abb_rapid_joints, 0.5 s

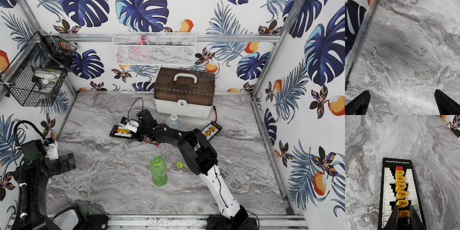R joints 43 138 101 0 -17 -28, 434 162 48, 35 73 -58, 94 -29 20, 17. L joints 31 57 39 -44 6 10, 214 416 110, 45 17 -88, 34 -94 0, 92. Camera -122 -60 885, 62 0 -78, 0 -100 0
T_ROB_R: MoveAbsJ [42.8,138.1,101.4,-0.4,-17.4,-27.9], vmax, fine, tool0;
T_ROB_R: g_MoveTo 16.5;
T_ROB_L: MoveAbsJ [31.0,56.5,39.4,-44.4,6.1,10.0], vmax, fine, tool0;
T_ROB_L: g_MoveTo 92.2;

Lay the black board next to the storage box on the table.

T_ROB_R: MoveAbsJ [43.4,139.2,99.3,6.4,-14.1,-26.6], vmax, fine, tool0;
T_ROB_R: g_MoveTo 0.0;
